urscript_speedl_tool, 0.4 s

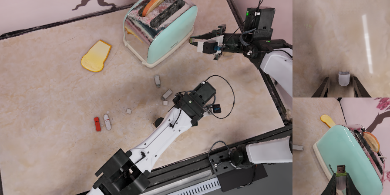R 170 567 326, -86 41 30, -3 -62 78, 16. L 172 736 97, 25 97 2, 10 0 -100, 37. Camera 750, 1 97 22, 100 -1 0

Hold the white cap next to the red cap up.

speedl(in_tool([0.000, 0.000, 0.000, 0.00, 0.00, 0.00]), a=5) # right
rq_move(253) # right
speedl(in_tool([0.001, -0.001, 0.002, -0.01, 0.00, -0.02]), a=5) # left
rq_move(250) # left
